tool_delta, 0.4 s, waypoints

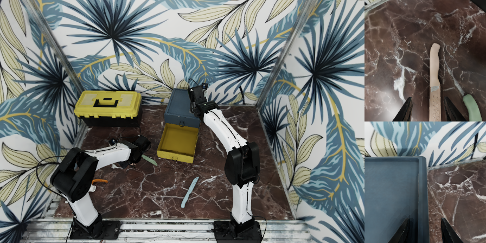R 107 684 626, 17 66 73, 98 -1 -22, 39. L -309 866 430, -55 75 37, 58 2 82, 41. Camera 920, 1 79 61, 100 -1 0

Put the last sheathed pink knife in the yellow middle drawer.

R519497454501499500501 L490511543493501502499
